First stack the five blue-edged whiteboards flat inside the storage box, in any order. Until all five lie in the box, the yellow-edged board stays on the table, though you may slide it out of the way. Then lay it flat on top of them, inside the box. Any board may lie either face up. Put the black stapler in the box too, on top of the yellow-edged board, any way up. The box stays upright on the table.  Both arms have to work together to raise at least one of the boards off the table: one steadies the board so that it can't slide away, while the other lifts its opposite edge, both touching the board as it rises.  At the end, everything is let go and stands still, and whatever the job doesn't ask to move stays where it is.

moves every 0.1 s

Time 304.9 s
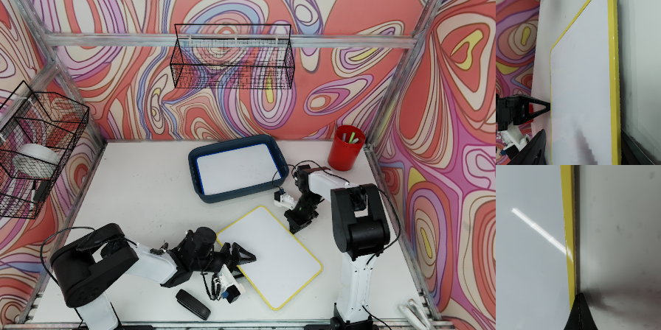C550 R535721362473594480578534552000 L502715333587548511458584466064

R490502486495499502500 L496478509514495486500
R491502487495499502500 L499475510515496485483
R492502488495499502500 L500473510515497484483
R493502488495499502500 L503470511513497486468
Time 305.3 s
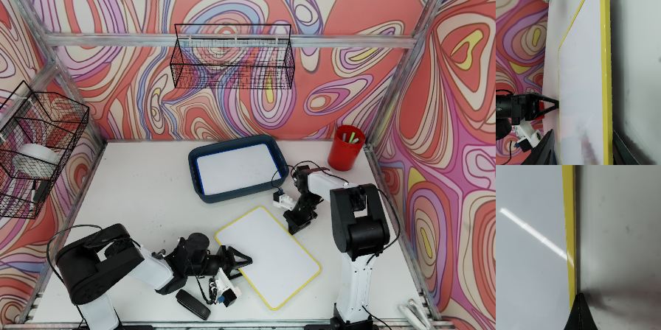C550 R534721362473594479578534552000 L501714333590540515465589472042

R493502488496499501500 L504468511511497488476
R494502489496499501500 L505470512508497490477
R495502491496499501500 L505473511506497493488
R496502492497499501500 L505473512506497493494
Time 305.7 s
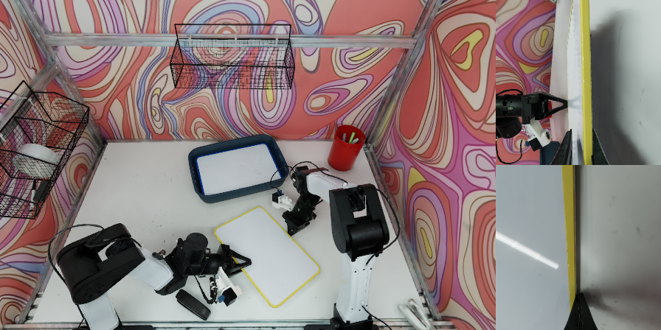C550 R533721361472594478578535552000 L502711334592536516468591474014

R499502495 L504476510505497494486
R501502498499500500500 L501482506504498495486
R501502499 L498489504502498497494
R501502499 L497495503501498499495
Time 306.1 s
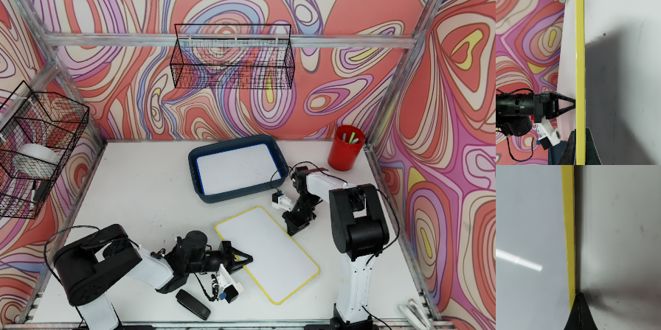C550 R533721361472593478578535552000 L503707335593532517472593477005

R501502499 L497495503501498499495
R501502499 L497495503
R501502499 L497495503
R501502499 L497495503
R501502499 L497495503
R501502499 L497496503
R501502499 L497496503
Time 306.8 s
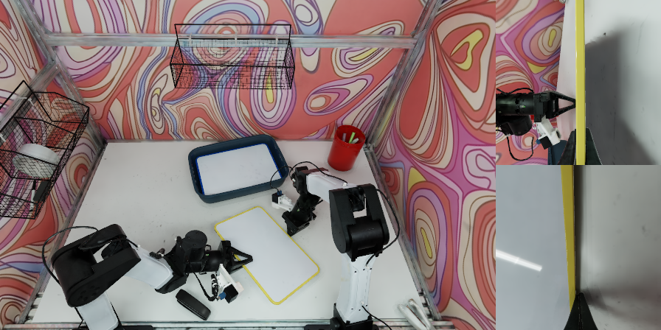C550 R533721360472593477578536552000 L503707335593532517472593476005

R501502500 L498497502
R501503500 L499497502
R501503501 L500497501
R501503501 L500497501
R501502502 L501497501
R501502502 L501497501
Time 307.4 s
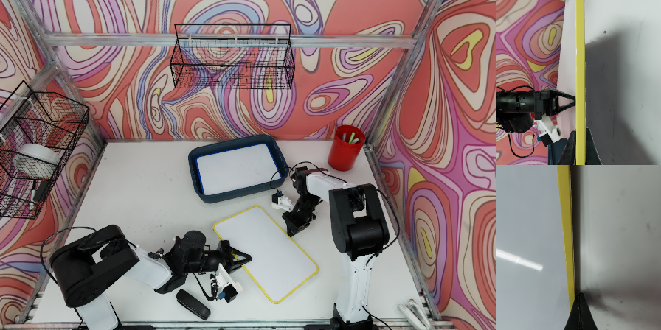C550 R533721360472593477578537552000 L502707335593532518472593476005

R501502502 L501497501
R501502502 L501497500
R501502502 L501497500
R501502502 L501497500
R501502502 L501497500
R501502502 L501497500
R501502502 L501497500
R501502502 L501498500
R501502502 L501498500
R501502501 L501498500
R500502501 L501498500
R500501501 L502497500
L502496500
R501497502 L502490500
R501493502 L502484500
R502484503502500499500 L502474499
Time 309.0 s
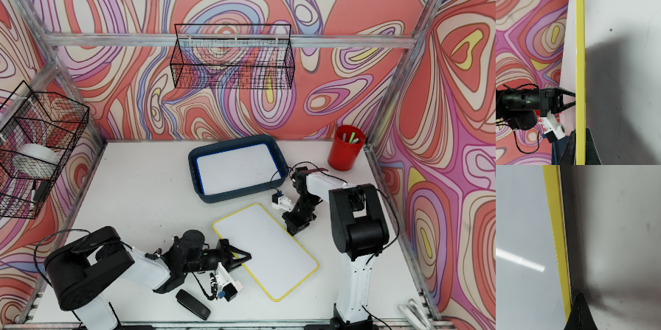C550 R533721360472593476578537551000 L502703336593531520474594477005

R502474504 L501469497
R512466513503500498500 L502463497498502502495
R522460522504500498500 L502460497497502503495
R535465520504505498500 L503467500495501506495
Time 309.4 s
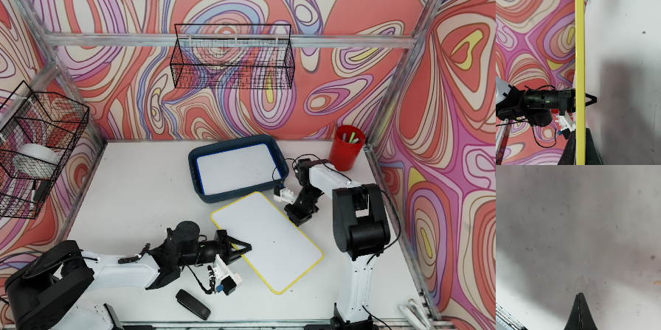C550 R536714365472594479578535552000 L502687336594526521478596480005

R544475513501510498500 L503477502492500509495
R547485503498512498500 L503486505490499512495
R545485502499513499500 L502484505491498511495
R543484504501513499500 L500476504493497508495
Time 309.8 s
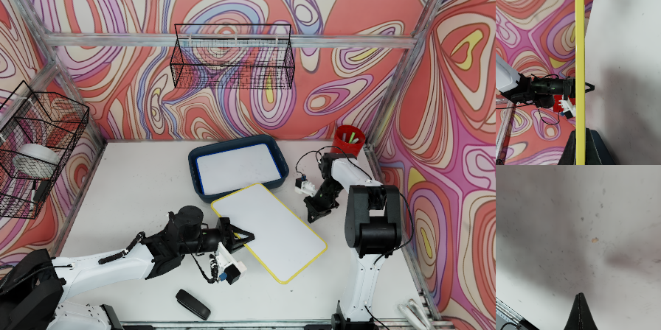C550 R551711368470594482585535538000 L504678339592532522474594476005

R543484504502513499500 L499468503495497506495
R529484504502509499500 L499476501496498504495
R515485503503504499500 L499475505496497503495
R504487502503500499500 L498475510496494503495
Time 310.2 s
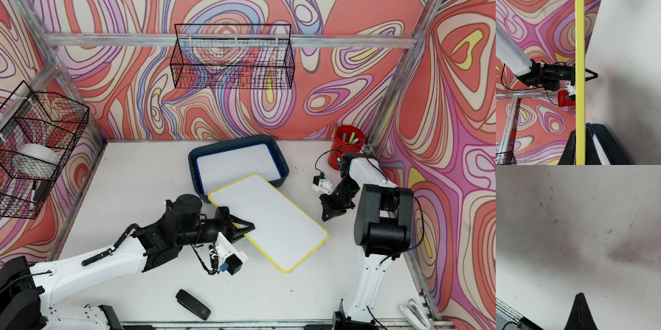C550 R561710368468593485589535528000 L504669340591532525474593475005

R499488501503499499500 L498467514497492503495
R499488501503499499500 L498468513499493502495
R499488501503499499500 L498473522499490501495
R499489502503499499500 L498481530499486501495
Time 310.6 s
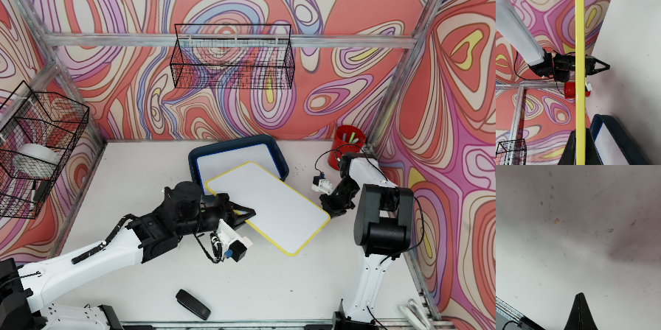C550 R560710368468593484589535528000 L504658346589532534476593473005

R499489502503499499500 L500485537499484501495
R500490503503499499500 L502494545499482501495
R501494501 L503503549498481502495
L503507545498482501495
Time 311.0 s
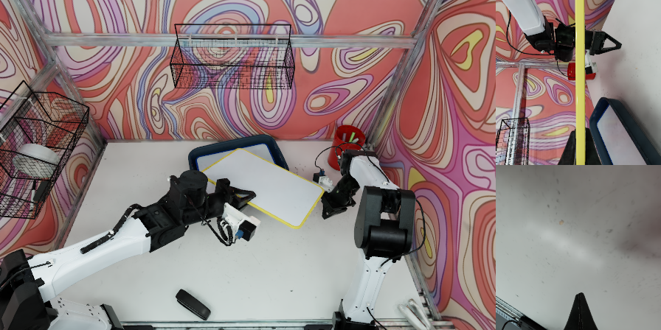C550 R560707369469594487589534530000 L504656358581533548480593469005

L502505546499481500495
L502501547500481499495
L502496544501483498495
L500497547502481497495
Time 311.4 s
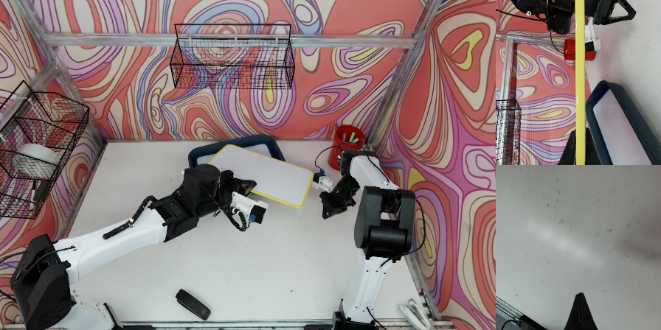C550 R560707369469594487589534531000 L503660370571535561485592465005

L498501548502480497495
L499501543502482497495
L497503545502481498495
L495504546502480497495
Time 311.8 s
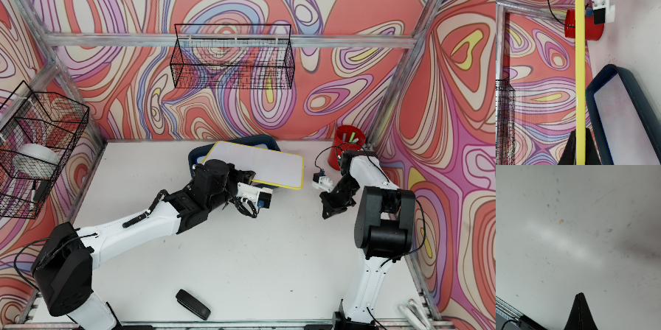C550 R560707369469594487589534531000 L503663382559535573491592463005

L495501540503483497495
L493504542503481497495
L491507543503479497495
L494504538503482497495
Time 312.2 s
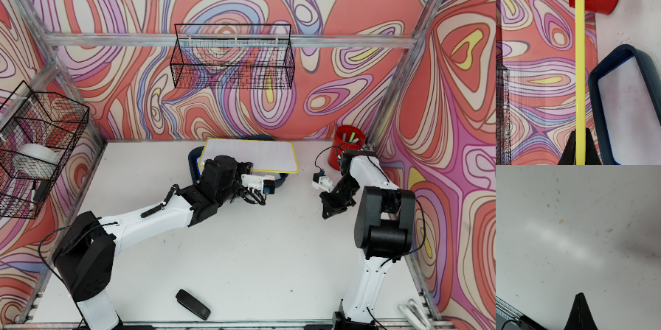C550 R560707369469594487589534531000 L501666393545533583499593464005

L491507537503482497495
L489507534503483497495
L490506533504483497495
L492504526503487497495
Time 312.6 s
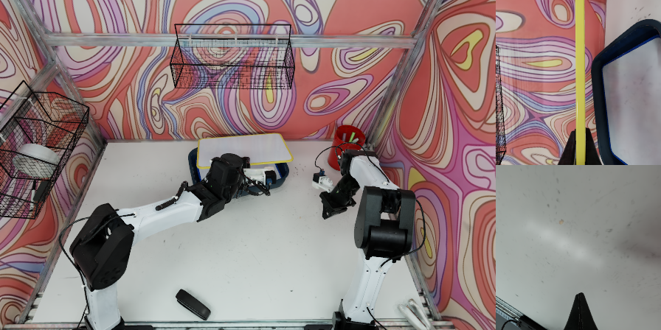C550 R560707369469594487589534531000 L497670401532531589505594466005

L494504522502489498495
L496504519502491498495
L497504518502492499495
L497506517502493499495
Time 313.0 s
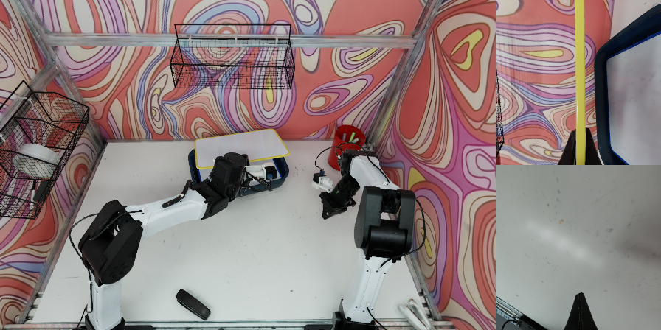C550 R560707369469594487589534531000 L496672405525530592509594467005

L498507515501494500495
L498506515501494499495
L499506515501494499495
L498506515501494499495
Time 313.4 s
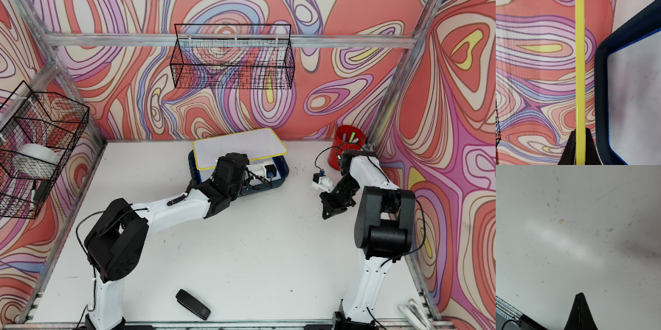C550 R560707369469594487589534531000 L495674407521529593510594468005

L499505512501495500495
L499504510501497500495
L500502508
L500501508
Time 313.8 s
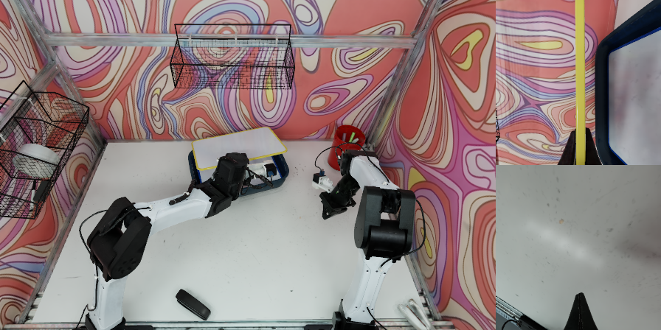C550 R560707369469594487589534531000 L495674408520529594511594469005

L501502507
L501503507
L501503506
L500502504
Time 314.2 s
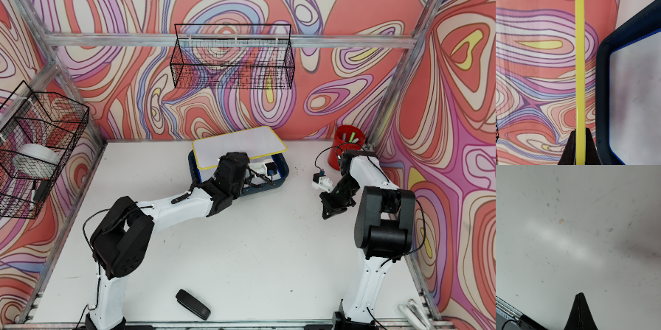C550 R560707369469594487589534531000 L495675410519528594511594469005

hold
hold
hold
hold
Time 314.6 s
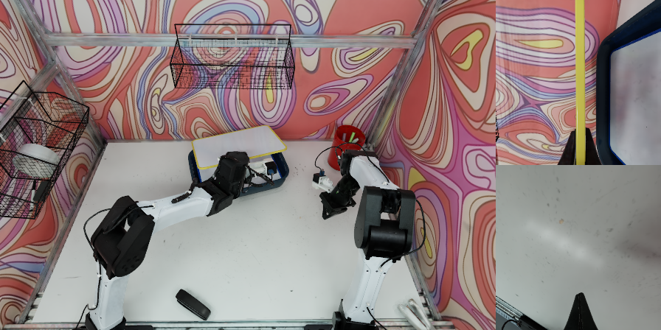C550 R560707369469594487589534531000 L495675410518528594512595470005

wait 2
L500516501499499501495
L500531502
L500531502
L499540501
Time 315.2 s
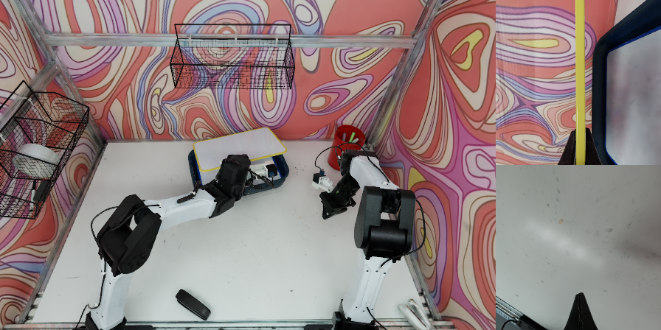C550 R560707369469594487589534531000 L496680411518528594512595470005

L497544499
L496541499
L496540499
L497532500
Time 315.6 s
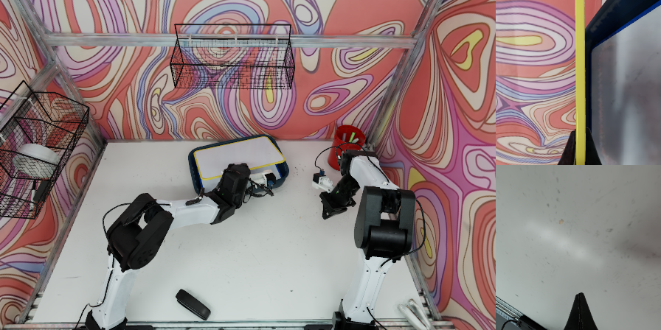C550 R560707369469594487589534531000 L495692412517529594511594469005

L497525501
L497519502
L496518502
L496519502491501498516
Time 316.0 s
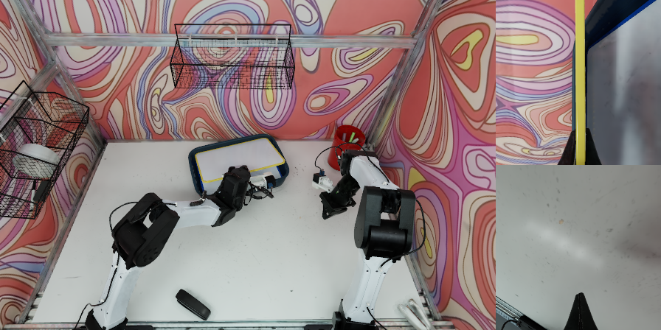C550 R560707369469594487589534531000 L495695413517528595512595470007

L495520502483501496515
L496518501476501494529
L498517498472502493517
L498518492468503494526
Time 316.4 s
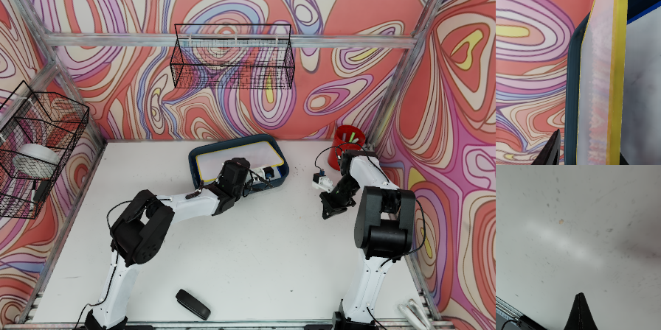C550 R560707369469594487589534531000 L494694417518539590520588458040

L498519487466504494517
L498524483465504494519
L499530479464504494510
L500538475462504495505
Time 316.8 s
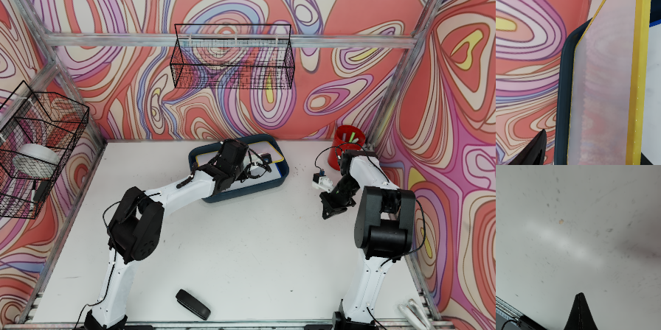C550 R560707369469594487589534531000 L494690419524555580528575440063

L501545472461504496500
L500544468467504499500
L499538465474503501500
L499527465481503502500
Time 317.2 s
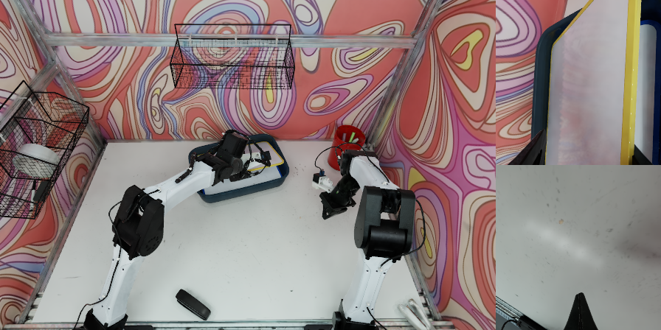C550 R560707369469594487589534531000 L495695416528569566529560425063

L501515469486502502500
L502503470489502502500
L501493471491502502500
L501473474492502501500
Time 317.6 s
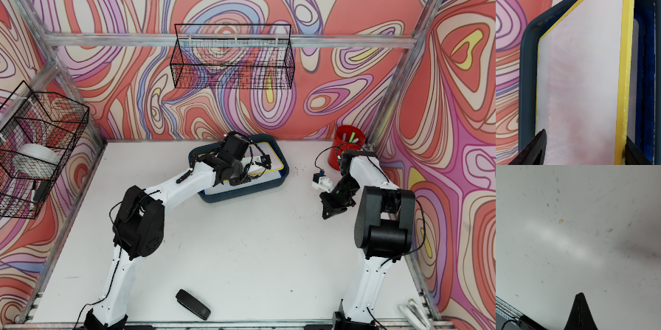C550 R560707369469594487589534531000 L495698412527574562528555422063

L500452478494502500500
L499455482495501499500
L498474481494501500500
L495498477492501503500
